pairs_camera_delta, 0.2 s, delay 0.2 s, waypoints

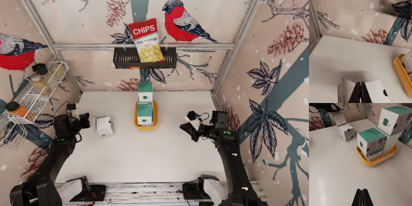R 143 123 720, -79 -6 61, 49 -67 56, 0. L -391 69 816, 10 -48 87, 98 -12 -18, 0. Camera 874, 0 -64 -76

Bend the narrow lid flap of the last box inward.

R: position x=+0 y=+0 z=-1 rotation rx=-0.3 ry=+0.1 rz=+0.2 | L: position x=+1 y=-25 z=-15 rotation rx=+5.8 ry=+1.0 rz=+2.5
